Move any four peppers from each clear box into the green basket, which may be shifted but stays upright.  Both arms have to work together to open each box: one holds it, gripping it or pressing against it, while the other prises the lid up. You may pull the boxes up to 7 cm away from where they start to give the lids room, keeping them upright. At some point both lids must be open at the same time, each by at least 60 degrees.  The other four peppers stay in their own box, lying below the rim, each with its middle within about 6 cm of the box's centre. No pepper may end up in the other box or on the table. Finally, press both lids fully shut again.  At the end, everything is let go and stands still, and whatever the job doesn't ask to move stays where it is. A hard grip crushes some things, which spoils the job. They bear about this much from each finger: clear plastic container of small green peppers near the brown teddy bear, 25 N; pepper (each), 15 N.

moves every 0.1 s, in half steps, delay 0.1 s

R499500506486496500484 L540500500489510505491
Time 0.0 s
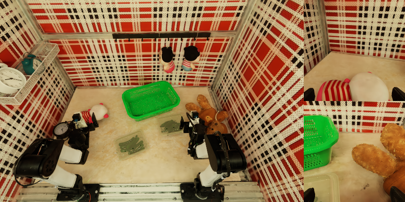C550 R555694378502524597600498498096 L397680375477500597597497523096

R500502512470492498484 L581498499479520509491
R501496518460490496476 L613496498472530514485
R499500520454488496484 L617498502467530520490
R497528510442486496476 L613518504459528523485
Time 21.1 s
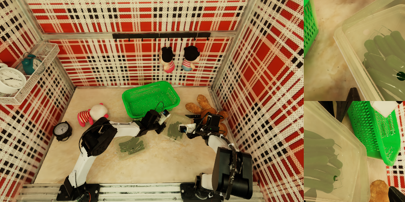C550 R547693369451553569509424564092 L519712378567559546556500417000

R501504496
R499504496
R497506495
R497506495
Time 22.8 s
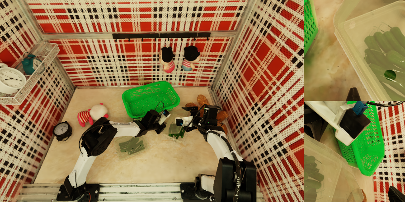C550 R538676373448550570507421561092 L518712378566560545556500417000

R454466524488508502500 L468486496495498503500
R434468539492508501500 L435462485488496512500
R412476552494510499500 L407434475483492522500
R414496553494510499500 L385410468478490529500
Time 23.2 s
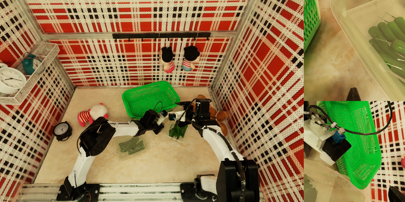C550 R525672376447552566506424565092 L512711376561566543558500418000

R434502553498512500500 L376406465475488533500
R469500546502516500500 L373432458470488540500
R484490540506514501500 L373452454466488544500
R515480522508510501500 L393470457471492534500
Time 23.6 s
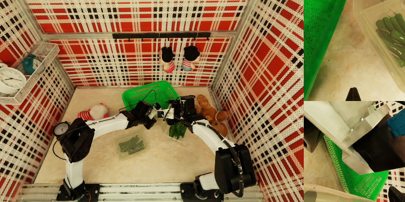C550 R516675380449556565506427568092 L496695374549577540562500422000

R537474509508508501500 L411478459478496525500
R557446496506506501500 L440486467486498516500
R567418483506502501500 L463490479493500509500
R541438451496506512500 L450484481491512505500
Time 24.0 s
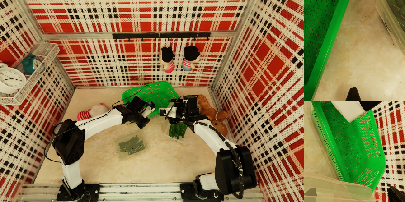C550 R524671380452555569510426566092 L487694370540585533564500423000

R514468429487510522500 L426476480488526500500
R499510409476514531500 L403472474484538500500
R495536402467520536500 L394476463480546497500
R495538406464522539500 L398494448478552499500
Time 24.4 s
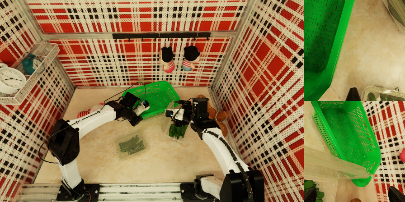C550 R527668368451553569523431569092 L474690372542587526556498417000

R492530410466524540500 L404508436474556498500
R488526415466526542495 L408518433474558498500
R481530417466526542495 L412522433472558496500
R475534422464528541495 L428524437475552494500
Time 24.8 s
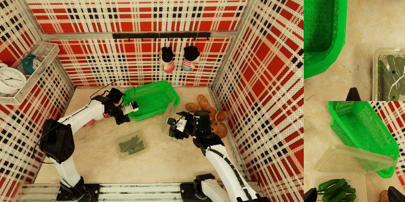C550 R525672353448553567543448574088 L457692368545589508536491407000

R472538427462532539500 L443526444475548494500
R467538435462534539500 L460522452477540495500
R464540440463538537500 L468516457479534493500
R463542446463540537495 L481508461483522494500
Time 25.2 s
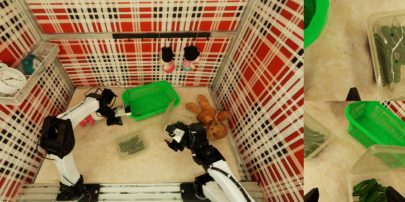C550 R517678338443553563557470577086 L448696366544589494518485403000

R462538452465544537495 L491502464485514492500
R463534465465548537495 L500498470487508492500
R459526474468550538500 L504498474487504492500
R451516489472554541500 L503498476487502494500
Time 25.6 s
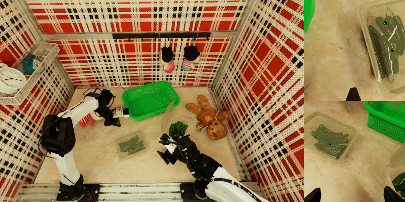C550 R507686326441557557566494575079 L447696364544589491512484402000

R445514500474554543500 L503498476487500494500
R436510511476554545491 L503500480489500494500
R429502518477554547491 L502500486492498497500
R418494521479552552495 L499502492
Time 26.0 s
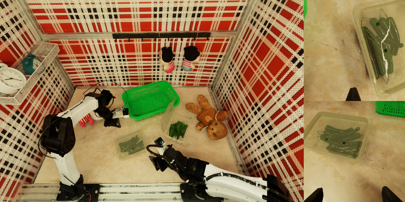C550 R497694321444561557578515561071 L448695362546588487511480403000

R410488520480548554500 L499504494
R410474522484544554500 L499504496
R410460522488540557500 L498504498
R420452523491536551500 L498504498
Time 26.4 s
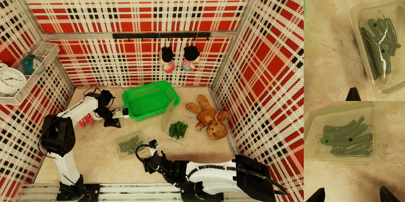C550 R486701320446561558584533543071 L448695362547587486511479403000

R432460521492530543500 L498504498
R455462518498522532500 L498504498
R471466516503516523500
R484468516506512515500
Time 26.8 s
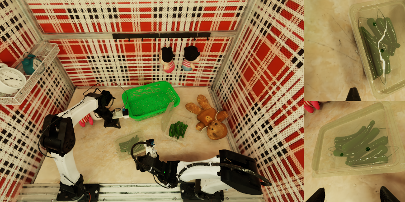C550 R479699321444557560582546533071 L447696361547587485511478403000

R486472514507510511500
R488476514507508509500
R488476514507508507500
R490480511505506505500
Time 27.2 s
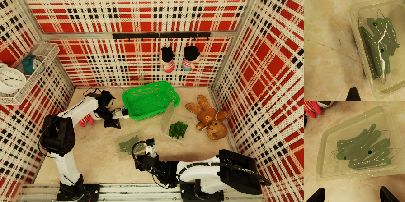C550 R478698322443555562581548532071 L447696361547587485511478403000

R493486507504504503500
R497494504
hold
hold
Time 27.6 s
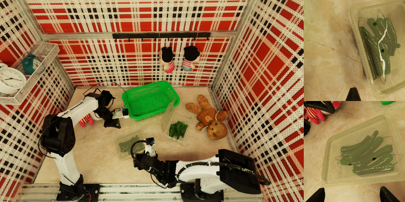C550 R477696323444552564581549531071 L448696361547587486511478403000

hold
hold
R488524482 L501528494498510500500
R478548467500502500500 L504556486494520499500
R478548467 L504558486494522499500
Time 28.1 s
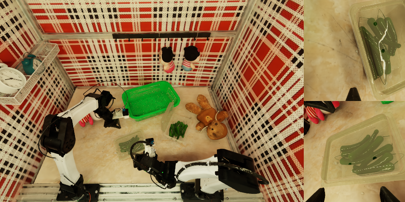C550 R475699320444554563582548532071 L447698361546587484509477403000

R476536483 L510564487496522499500
R471522502501506508500 L516558488498522498500
R471516516501506506500 L518550488503518496500
R474510525501502506500 L520546487503514496500
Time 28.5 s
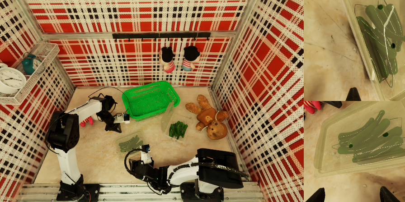C550 R471707318445555563583546531071 L448708358544587477502473404000

R482500530501502508500 L518526484503510496500
R485500532501500506500 L518512488503508496500
R487506524 L516504490502506498500
R487506518 L514500488
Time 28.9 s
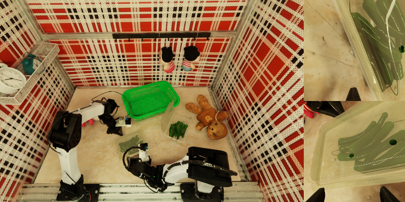C550 R469707323446552565582549529071 L449712356544587476500474404000

R490510511502490500500 L512498484498504498500
R497512508504488499500 L511496481496504497500
R499514506504490499500 L509490477494504497500
R505516507503492496500 L512488469490504497500
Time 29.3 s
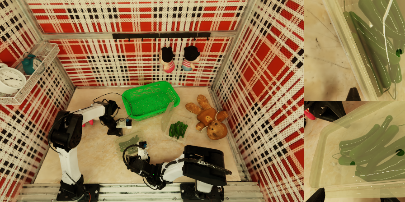C550 R467707325443550565581550531071 L449713355543586475499472404000

R512512512505498497500 L515484454482504496500
R516504518504504499500 L516480440475504494500
R518494529508510503500 L519476422467506493500
R517484539509516505500 L521472406459506492500
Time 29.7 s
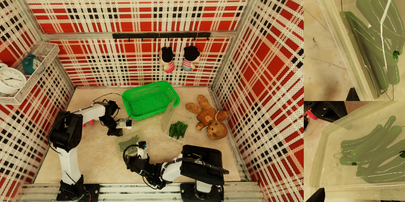C550 R466707325442550565580550533071 L449713354543586474499472404000

R518476545511518508500 L520470398454506494500
R519468553513522510500 L521466390450506493500
R519462553511524520500 L521466392452506493500
R517456555508524527500 L521466392452506493500
R517450555505526537507 L521466392452506493500
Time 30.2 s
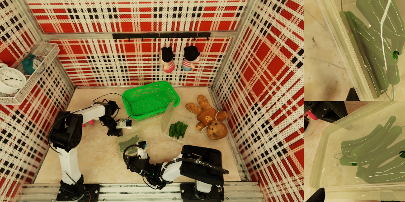C550 R466707325442549565579551533071 L449713354543586474499471404000

R516444557502526543507 L521466392453506491500
R516440557497528548511 L521466392453508491500
R516438559497528550507 L521466392453508491500
R515444553496526546512 L520470402457506492500
